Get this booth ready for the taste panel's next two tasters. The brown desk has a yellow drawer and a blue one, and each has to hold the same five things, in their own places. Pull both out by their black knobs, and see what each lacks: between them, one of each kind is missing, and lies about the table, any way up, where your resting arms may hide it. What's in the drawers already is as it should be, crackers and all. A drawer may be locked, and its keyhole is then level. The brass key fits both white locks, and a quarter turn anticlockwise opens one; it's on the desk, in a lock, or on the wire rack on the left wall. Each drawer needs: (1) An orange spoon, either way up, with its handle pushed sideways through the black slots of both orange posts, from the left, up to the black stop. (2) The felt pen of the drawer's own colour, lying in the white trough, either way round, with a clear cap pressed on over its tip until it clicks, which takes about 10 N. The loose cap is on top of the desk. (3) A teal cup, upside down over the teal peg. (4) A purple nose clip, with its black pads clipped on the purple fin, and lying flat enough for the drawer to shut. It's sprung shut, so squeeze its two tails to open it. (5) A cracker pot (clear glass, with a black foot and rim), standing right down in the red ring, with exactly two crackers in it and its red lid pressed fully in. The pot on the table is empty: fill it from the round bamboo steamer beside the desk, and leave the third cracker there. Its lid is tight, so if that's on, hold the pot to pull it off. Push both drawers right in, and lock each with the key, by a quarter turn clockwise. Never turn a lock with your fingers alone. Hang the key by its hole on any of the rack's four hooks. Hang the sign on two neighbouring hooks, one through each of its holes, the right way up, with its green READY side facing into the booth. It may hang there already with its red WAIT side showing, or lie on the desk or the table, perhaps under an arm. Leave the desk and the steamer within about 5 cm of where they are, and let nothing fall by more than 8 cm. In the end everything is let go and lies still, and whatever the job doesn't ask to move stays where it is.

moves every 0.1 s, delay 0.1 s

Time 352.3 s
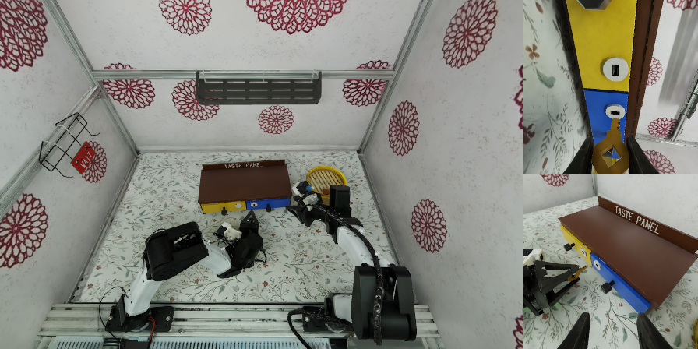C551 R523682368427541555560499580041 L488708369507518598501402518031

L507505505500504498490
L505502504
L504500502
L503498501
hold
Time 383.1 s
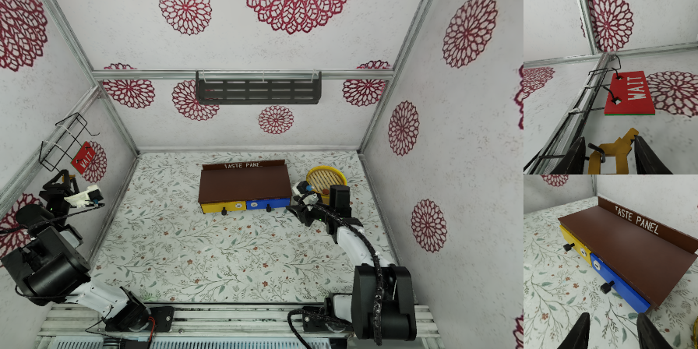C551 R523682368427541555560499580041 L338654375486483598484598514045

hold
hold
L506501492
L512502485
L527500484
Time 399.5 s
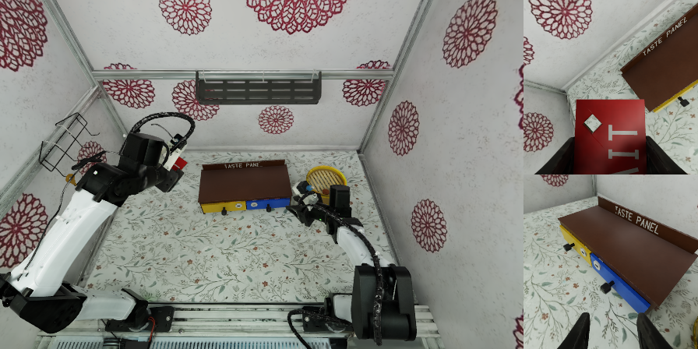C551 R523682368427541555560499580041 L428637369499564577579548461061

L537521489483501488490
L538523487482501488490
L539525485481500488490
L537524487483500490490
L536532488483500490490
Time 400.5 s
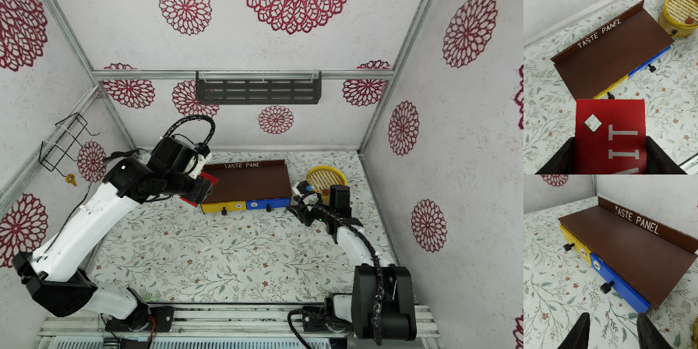C551 R523682368427541555560499580041 L453646358524580555587507452061

L513545502494501500490
L511543504497501500490
L508538503
L507540502498501501490
L507541503499502500490
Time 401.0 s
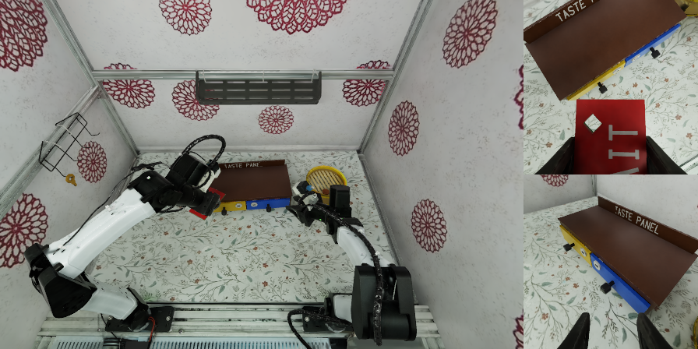C551 R523682368427541555560499580041 L456665357522586546588503452061

L506536502
L505540502498502501490
L506542503
L505539502498501501490
L505542500497502501490
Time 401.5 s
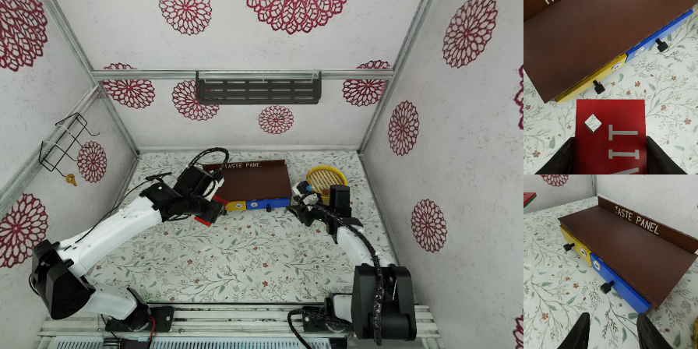C551 R523682368427541555560499580041 L456678357522586545588502452061

L507543502498502501490
L505543500497502502490
L504549499496502503490
L505553500496502503490
L504548500496502503490
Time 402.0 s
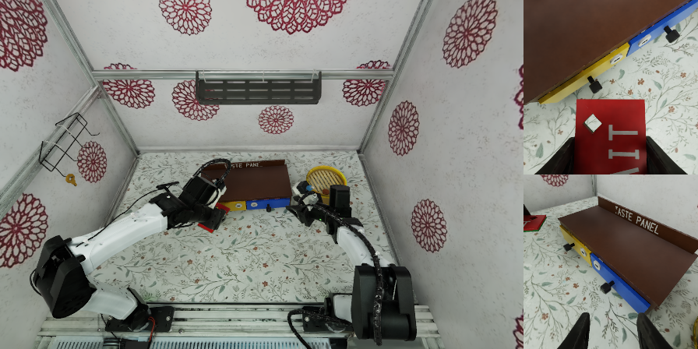C551 R523682368427541555560499580041 L457688358523586545588501453061

L503552498495502503490
L504553499496502503490
L503548498496502503490
L502550497495502503490
L501546497496501503490
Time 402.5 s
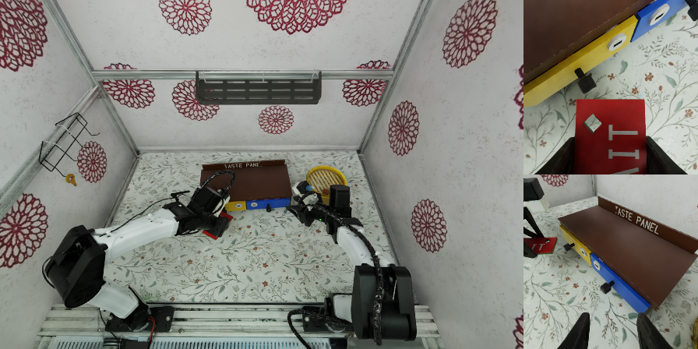C551 R523682368427541555560499580041 L458703358522588542588501452061

L501546496496501503490
L500540495495502503490
L499536495496502503490
L498533495497502503490
L497534493496502503490
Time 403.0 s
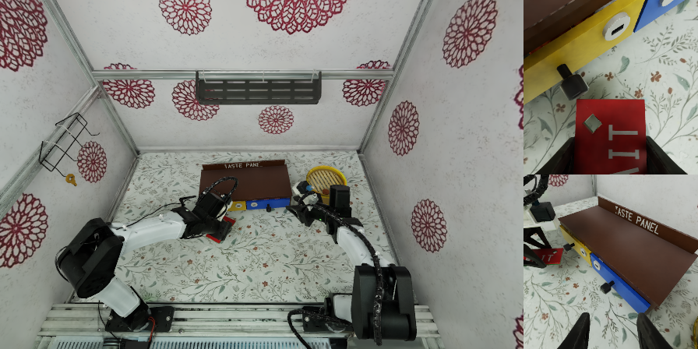C551 R523682368427541555560499580041 L459711359522588542588500453061

L495535492495502504490
L495532492496502504490
L495530492496502504490
L495530491496502504490
L495531491495502504490
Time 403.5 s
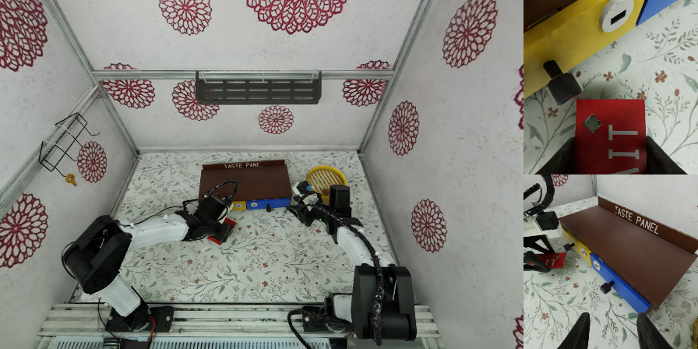C551 R523682368427541555560499580041 L460716359523588542588500452061

L494530491495502504490
L494528490495502505490
L493525490495502505490
L493523490495502505490
L493523489495502505490
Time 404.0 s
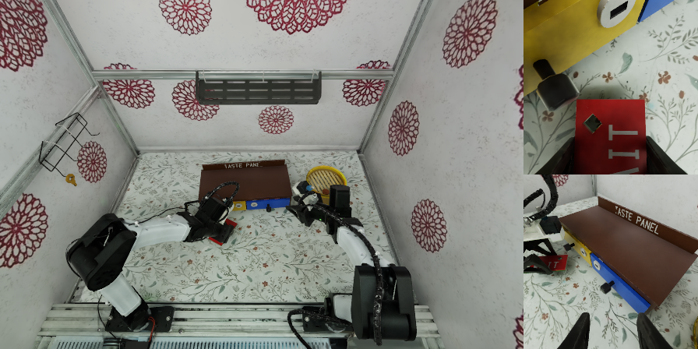C551 R523682368427541555560499580041 L460718360523588542588500452061

L493523489495502505490
L493523489495502505490
L493520490495501504490
L496511493497501503490
L499504498
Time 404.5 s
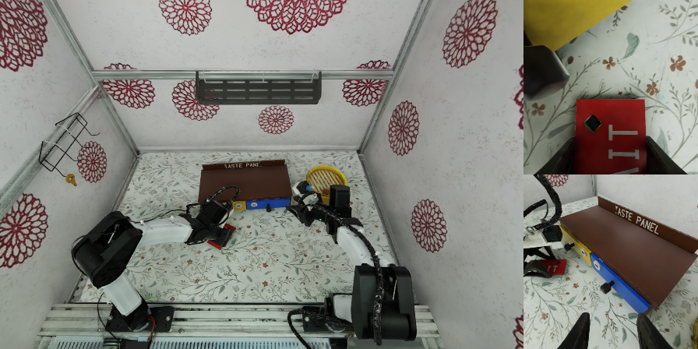C551 R523682368427541555560499580041 L458723358520590539588501452061

hold
hold
hold
hold
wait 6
L499501499500500500514
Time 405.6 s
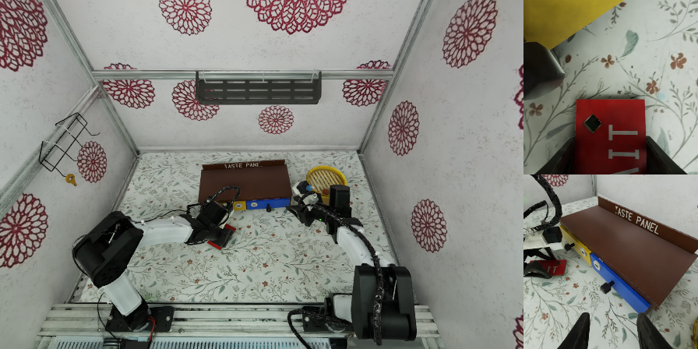C551 R523682368427541555560499580041 L459723357520590539587501452061

L499501499500500500513
L499500499500500500509
hold
hold
hold
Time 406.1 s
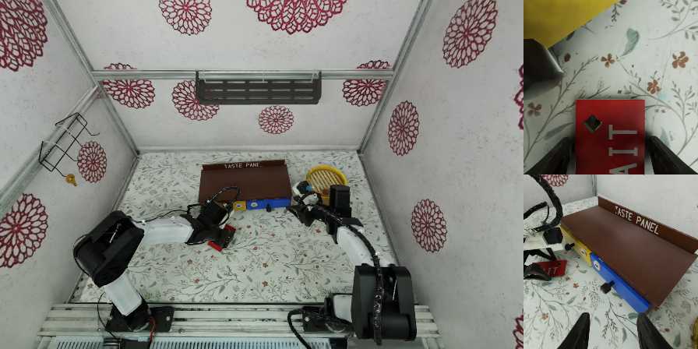C551 R523682368427541555560499580041 L459724357520590538587501452073

R488505497496507500537 L498485496
R476510494493514499537 L496471492
R470513492491519499519 L486461491
R474511495492523499500 L479453494502498498500
R485507503494525499500 L476457497503497498500
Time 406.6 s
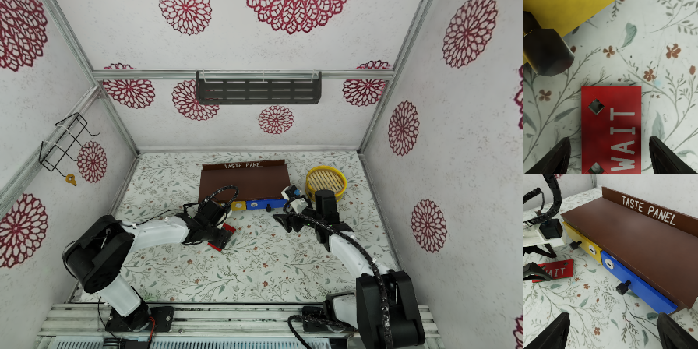C551 R513686364431547555564504576078 L456718355519591537587502451073

R488507505494525499500 L467466498502495499500
R488506505495525500500 L462473497501495500500
R486507504495525500500 L457475496501495500500
R494504506497520500500 L471481497501497499500
R494505507497520500500 L472480498502498499500
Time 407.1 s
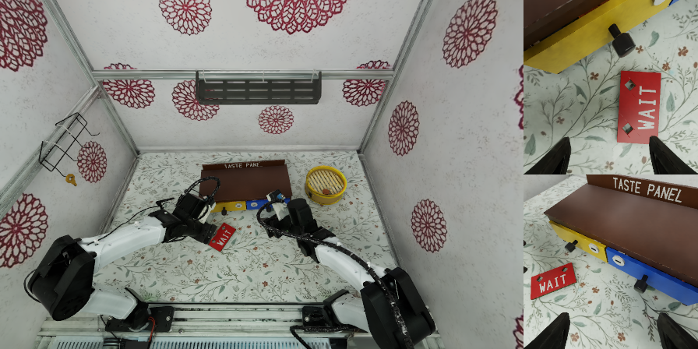C551 R503691361445555563579509561078 L443706354517589541590502457073

R490502507497521500500 L470479498502498499500
R481502504496521500500 L461475498502496499500
R487496506498517501500 L472478499503497498500
R490496508499519501500 L474479497502498498500
R489499506498521500500 L472479496502499498500
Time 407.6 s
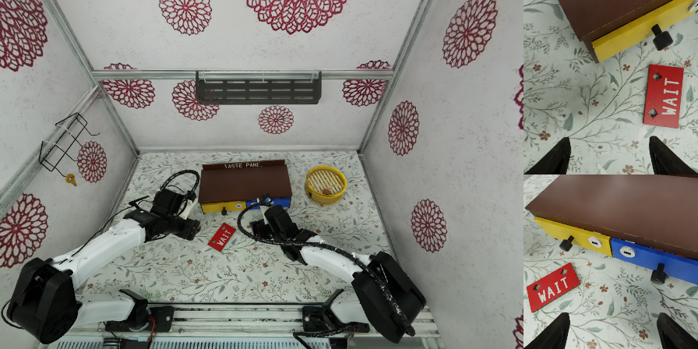C551 R497696359457561566588512546078 L431700354515589544593503462073

R481503502496521499500 L464475497502497498500
R487499502497517500500 L474477498503498499500
R491499503498519500500 L476476498503499499500
R490501502497520499500 L473472500504499498500
R482505500496521498500 L465465503506498497500
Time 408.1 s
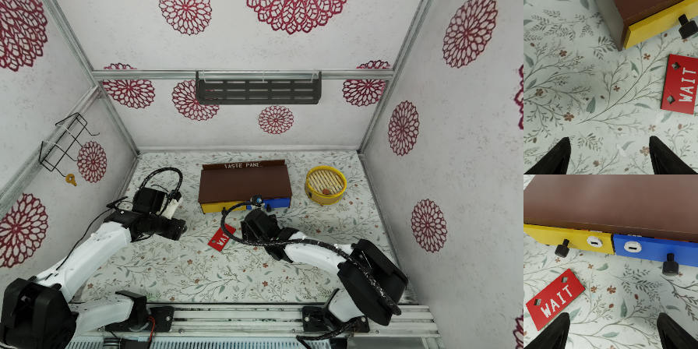C551 R490698358470567568595513530078 L419696351513589543594502467073

R488503500497517499500 L476468504507499498500
R492503500497518498500 L478469503506500498500
R492504499497519497500 L476470501505500498500
R484506497496520497500 L466465502506498498500
R490504497498516497500 L476469502507500499500
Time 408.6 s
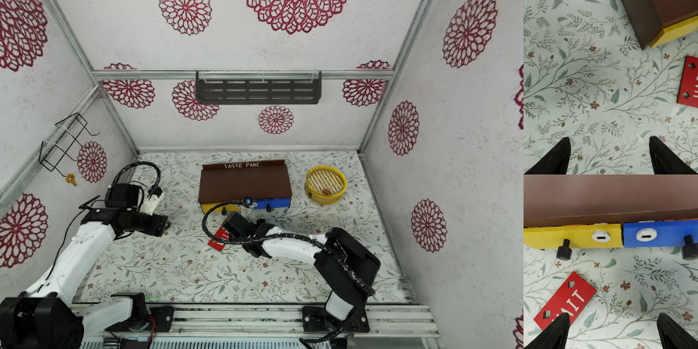C551 R481701357482572566598514512078 L405689351511589545596501473073

R490507495496519496500 L478469501507501499500
R486510494494523495500 L475469500506501498500
R487507496496519495500 L480471502506500498500
R487510491495521494500 L490477503506501499500
R492512490493523493500 L502487503504503499500
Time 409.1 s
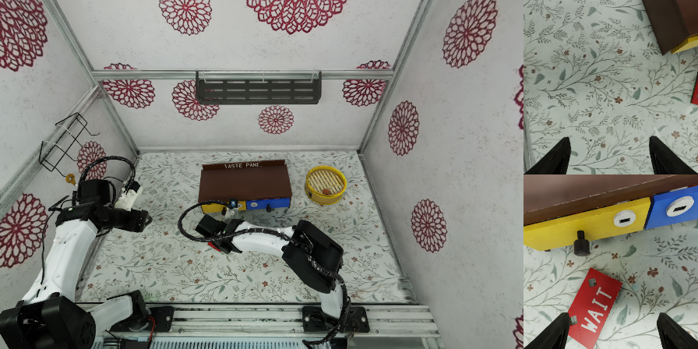C551 R470705355492578562599514494078 L394682351509587549598502479073

R493508494496519493500 L504489503503503499500
R494510490495518493500 L503488504504502499500
R500510488495518491500 L502488504504501499500
R495509491495517492500 L502489504504501499500
R500509490496513492500 L501491503503501499500
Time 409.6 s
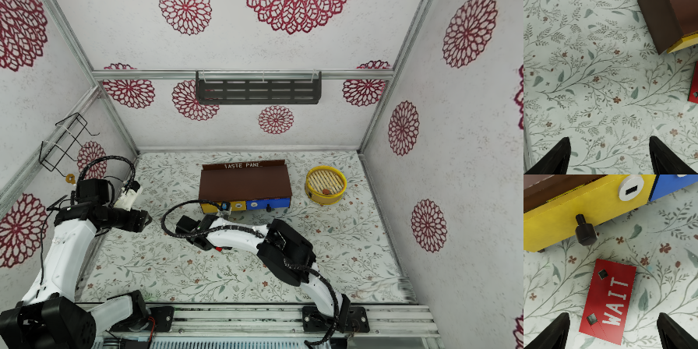C551 R460708353507584554595512470078 L394681351511586549597501476073

R505509488495511491500 L500494502
R506507489495510492500 L499496501
R502507490496509493500
R504507490496507493500
R505508489496506492500
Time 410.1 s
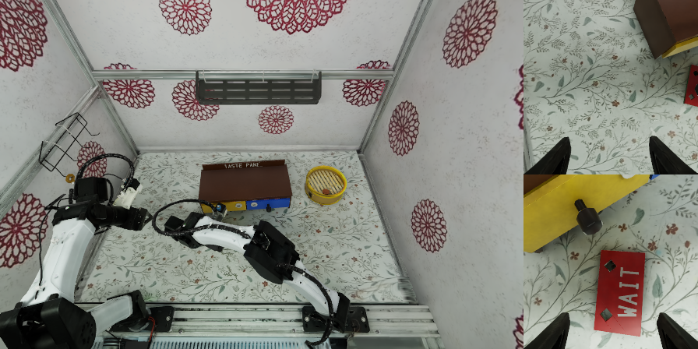C551 R456711352514586549590510458078 L395679352513585551597501475073

R504507490496506492500
R503507490496506492500
R505506491497505492500
R510505491497503492500
R513504491498502492500
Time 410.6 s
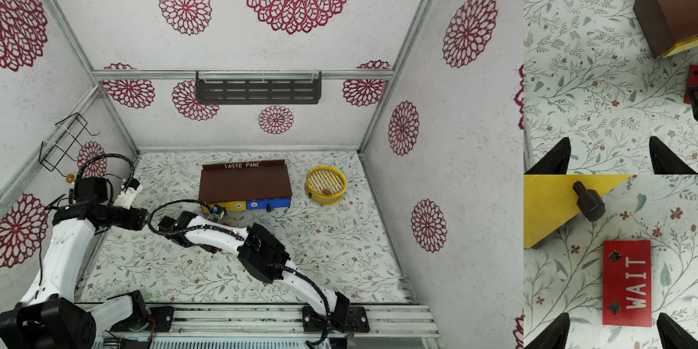C551 R452712351517588545587508452078 L395679352513585551597501475073

R512503493499501492500
R511503494499500493500
R510502495499500493500
R508502496500500494500
R506502497500500495500
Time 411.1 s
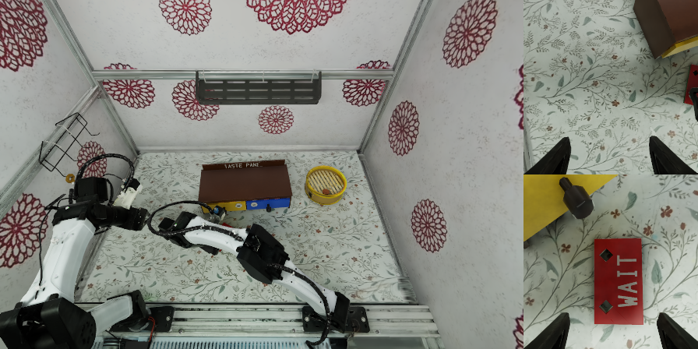C551 R454713349521588543587504450078 L395679352513585551597501475073

R504501499501500497500
R502499501
R501498503
R501498503
R500498503
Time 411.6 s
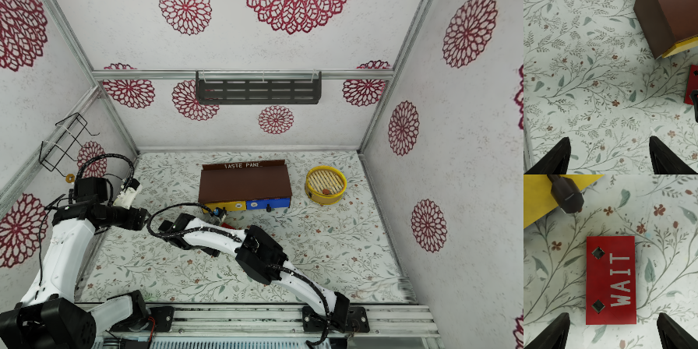C551 R455713348524588542587500450078 L395679352513585551597501475073

R500498502
R500499502
hold
hold
hold
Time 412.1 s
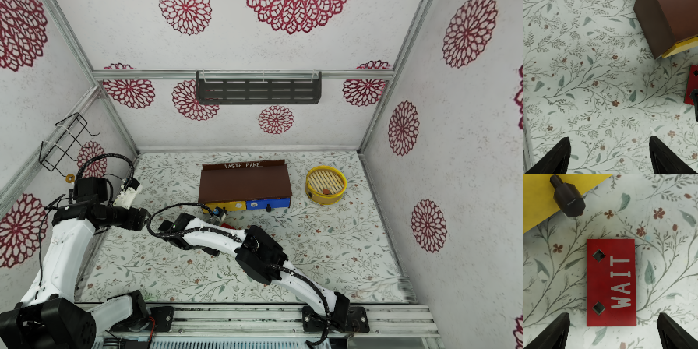C551 R455713348524587543587501450078 L395679352513585551597501475073

R500507504
R501514506
R502519507
R503519505
R503517506
R503516507
R504517507
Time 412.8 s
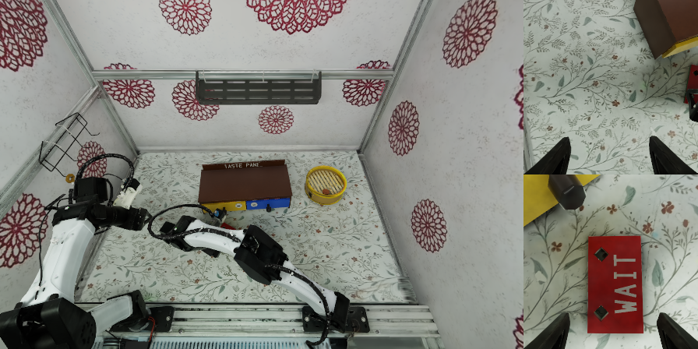C551 R455717349523587544587503450078 L395679352513585551597501475073

R505516506
R505516506
R506517505
R506518505
R506516505
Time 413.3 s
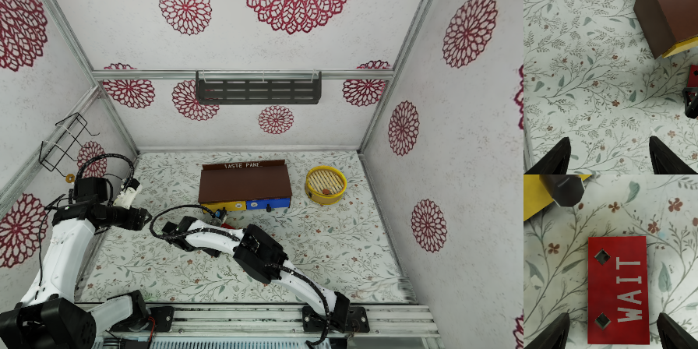C551 R455719350522587544587503450078 L395679352513585551597501475073

R505513505
R505511504
R506509503
R506509503
R506509503499499497500
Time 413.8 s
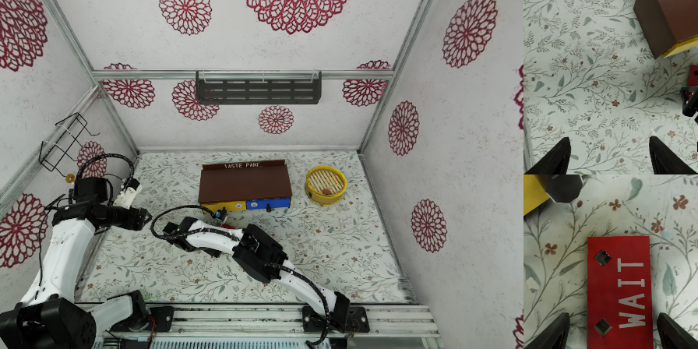C551 R455721350522587544587504450078 L395679352513585551597501475073

R505507503
R503505502
R501503500
hold
hold
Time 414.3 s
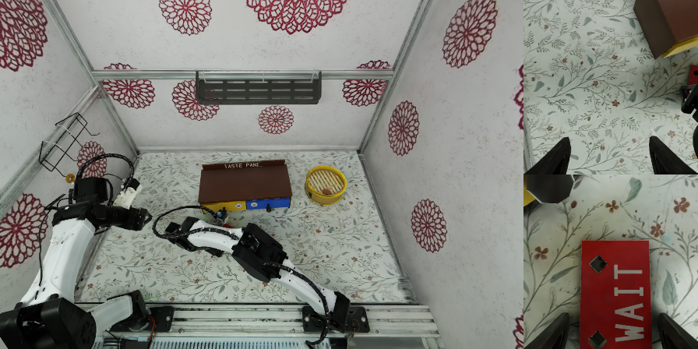C551 R456723351524587544587501451078 L395679352513585551597501475073

hold
R500500499500500500471
R500501499500500500471
R500501499499500500485
R500500499499500500490
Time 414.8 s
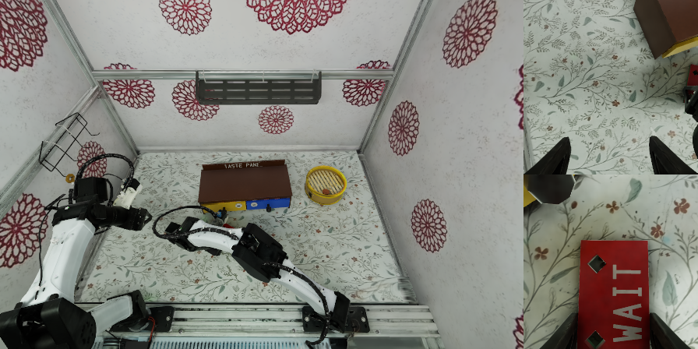C551 R456723351524587544587501451060 L395679352513585551597501475073

R499500499499500501490
R500500499499500501490
R500485499 L509499501506505501520
R500470499 L517498503511511502520
R500470499 L517499502511510501511
R499458500500500504490 L519503504510512500500
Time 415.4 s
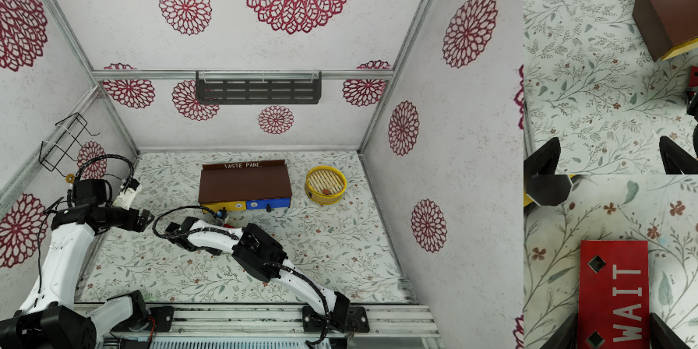C551 R457722351525587543587499451060 L396678352512582556596504472092

R501450500500499507490 L520504506510513500500
R502438500500498509490 L523504506511515500500
R502426502500498514490 L525502506513516501500
R503423501499497516490 L525500507514516501500
R505427500499496516490 L525501507514516501500
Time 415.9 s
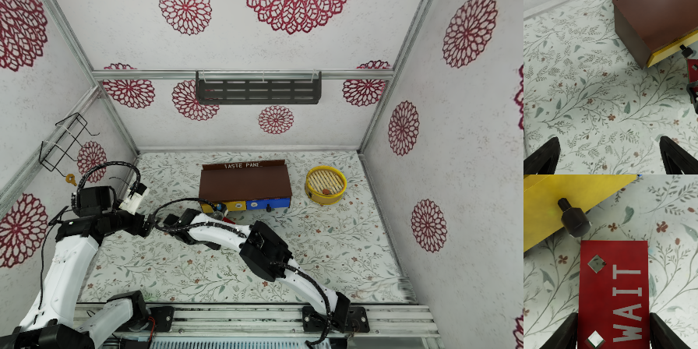C551 R457709352519588544588504453060 L402677352519575563591511460092

R505449497498497512490 L519501506511512500500
R504454496498496511490 L519501506511512500500
R503453496497496513490 L520500506512513500500
R504444497498495515490 L524501506513515500500
R503448497499497514490 L519501505510512500500
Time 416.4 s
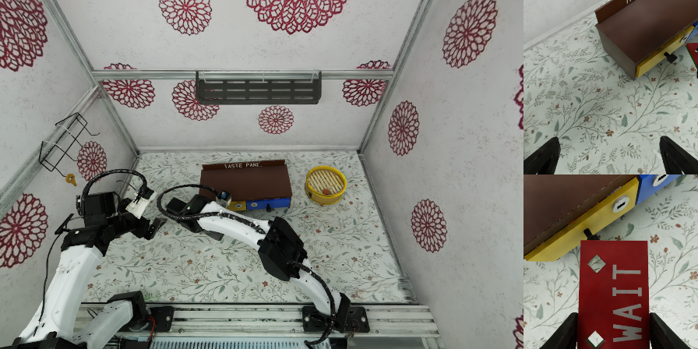C551 R459694353508590543588514455060 L408677353527566570585518450092

R504444497499496516490 L521499506511513500500
R504444496499495517490 L523498506513514500500
R504445497498494518490 L524500505514515500500
R505445498499493523490 L527499505516518501500
R505448498499492527490 L530497506519520501500
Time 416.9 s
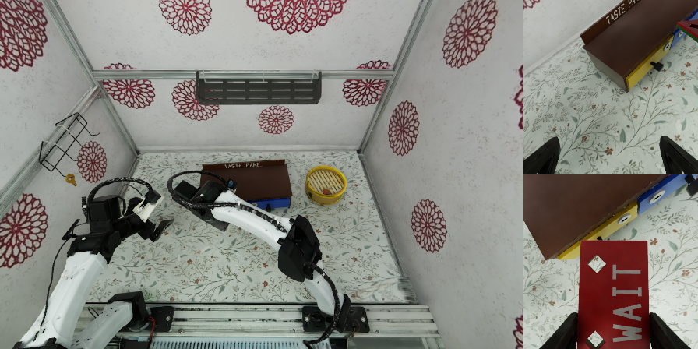C551 R462680354495591542587524458060 L414677354536558573577526441092

R504455498500490531490 L534495506521522501500
R498457501501489534490 L535494505522523501500
R493460502502488536490 L535492505524523502500
R488460503503488538490 L536491505524523502500
R487461503504487538490 L536492505524523502500
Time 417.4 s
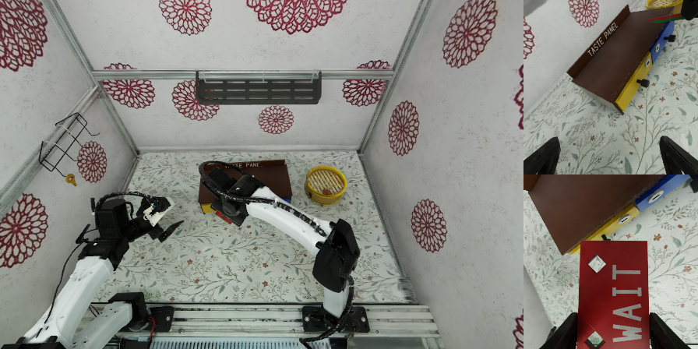C551 R471674354471589536581543460060 L424676356553543574561542432092

R486459503505487539490 L535493505523523501500
R486458504506486540490 L534493503524523501500
R487457503507486540490 L535493502524523501500
R487457503508486540490 L536492500525523502500
R488457502509485540490 L535492499525523502500
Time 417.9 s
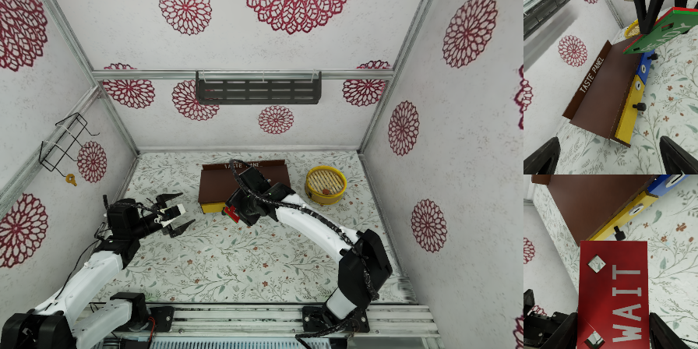C551 R476676356442576530565565461060 L435676359570527566542560431092

R488456501510485540490 L534492498525523501500
R490456501511485541490 L533494497525523501500
R491455500511485541490 L534494495524523501500
R492454500512485541490 L534493494525523501500
R494453500513485541490 L533491494525523501500
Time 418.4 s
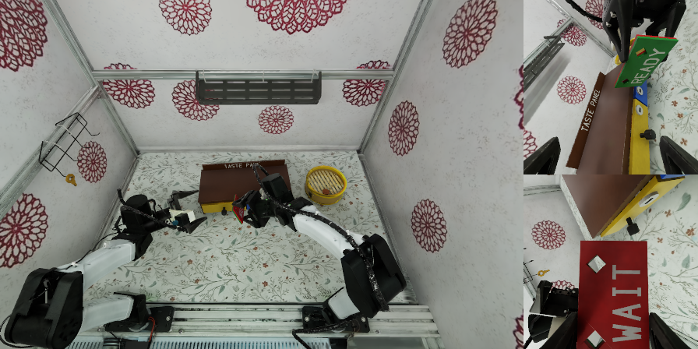C551 R479681358419553524542582461060 L447675361585515551523576440092

R495454499514485540490 L532488496526523501500
R493454497514486532490 L523487496521517501500
R494459496513487528490 L522490495519516501500
R496459494514487527490 L521494494516515501500
R500465494513488525490 L521499495514515501500
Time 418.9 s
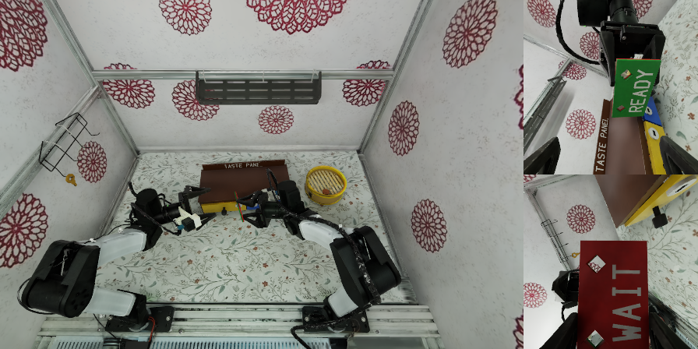C551 R479680360405524520516592463060 L456672361594506535510590457092

R500468494512490520490 L516501494509511500500
R498463492513491515490 L513501494508510500500
R497460491515492512490 L513501494507510500500
R498465491513493509490 L514502495507510501500
R499471492512494507490 L514503495507510501500
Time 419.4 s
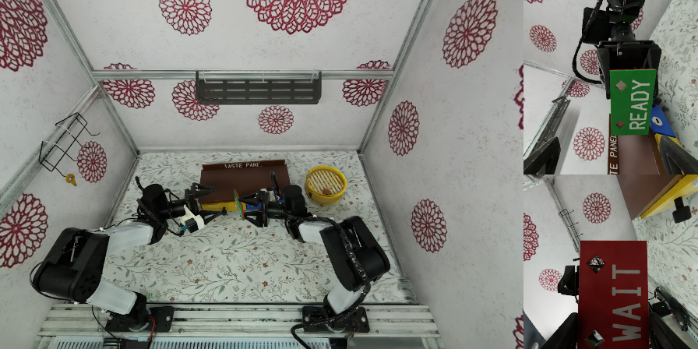C551 R480679360402510516504594465060 L461671362597503524505594467092

R499474492511494506490 L514504495506510501500
R500477494510495505490 L512506495505508501500
R500480496508497504490 L509506495502506501500
R500484498506499503490 L507507494501505500500
R500487499505500502490 L505507495499504500500
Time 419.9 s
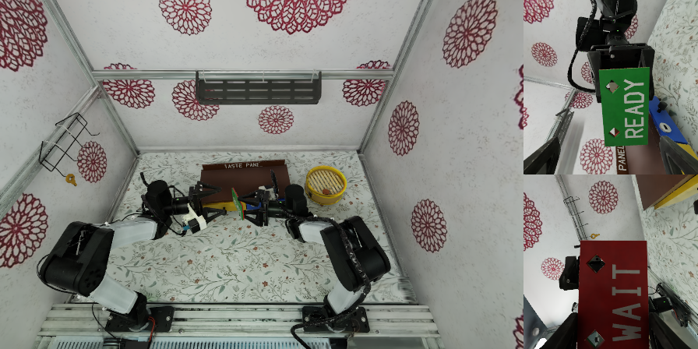C551 R479674359401505512501596471060 L464670362598502518502597475092

R500493501503500501490 L505507496498503500500
R499497501 L505507496498503500500
R499500502 L505507496498503500500
R499500502 L504506497
R499500502 L502503498
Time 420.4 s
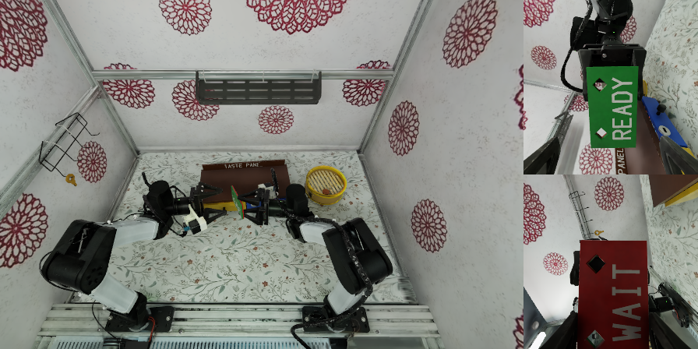C551 R479672358401503511500597475060 L465671361599502515501597475092

R499500502
R499500502
R500501502
R500502501
R500503501
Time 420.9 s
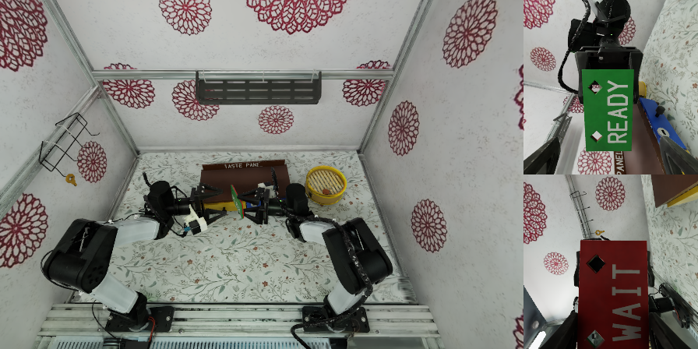C551 R479671358401503511500597475060 L465671361599502514501597475092

R500503500
hold
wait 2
L509501501
L516501502
L520500504
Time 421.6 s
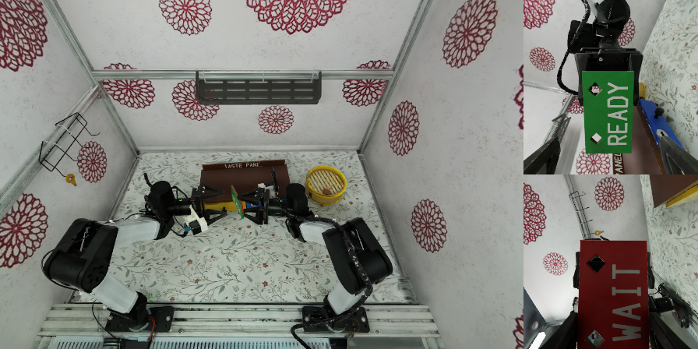C551 R479671358401503511500597475060 L466672360599503513501596474092

L513497507
L509496509502497499500
L508496509502497499500
L509497509502497499500
L508496507502497499500
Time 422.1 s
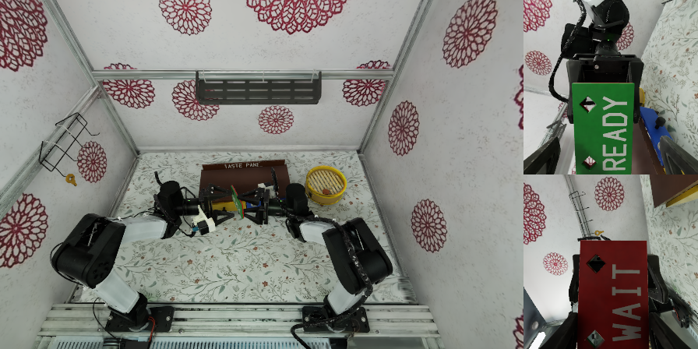C551 R479671358401503511500597475060 L472673360599503510500596473092

L507496507502496499500
L507496508502496499500
L508496508502497499500
L506496508502497499500
L503496507502497500500
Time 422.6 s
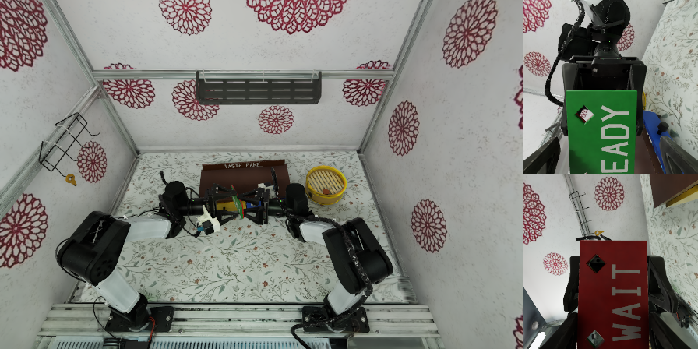C551 R479671358401503511500597475060 L476673360599502510501596473092

L501496506502496500500
L500496506502497500500
L500496505502497500500
L499496505502497500500
L499497505
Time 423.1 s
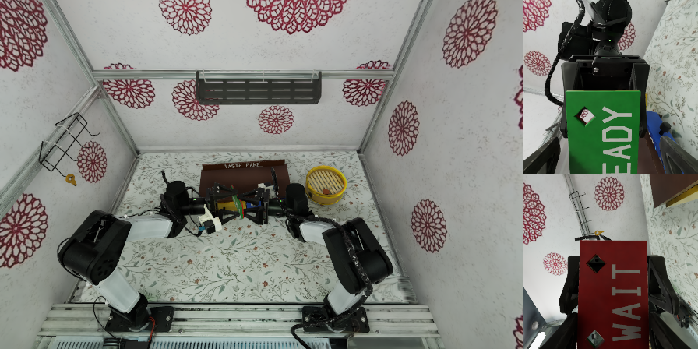C551 R479671358401503511500597475060 L476672361599502511501596474092

L499497503
L499497502
L499498501
L499498500
L499498499
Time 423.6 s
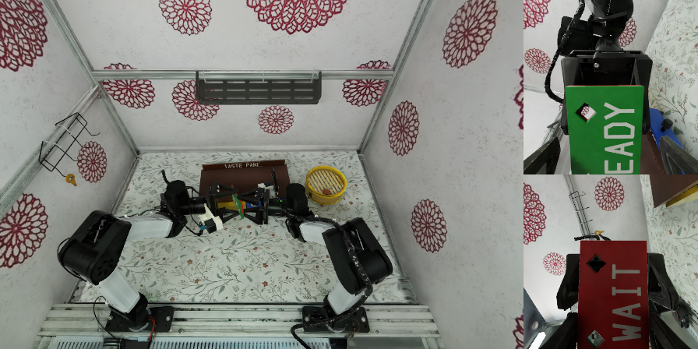C551 R479671358401503511500597475060 L476672362599502513501597474092

L499497499
L500498499
L500498499
L500498500
L500498499
hold
L500499500500500500460
L500500500500500500460
L500501500499500500477
L500501500499500500490
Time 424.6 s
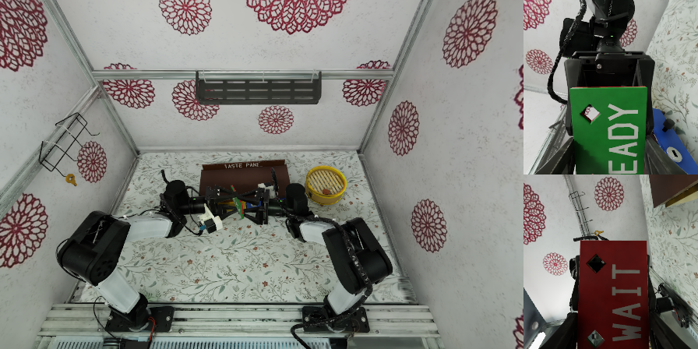C551 R479672358401503511500597475060 L476672362599502513501597475061

L500501500499500500490
L500501500499500500490
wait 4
R500500500500500500519
R500500500500500500519
R500500500500500500513
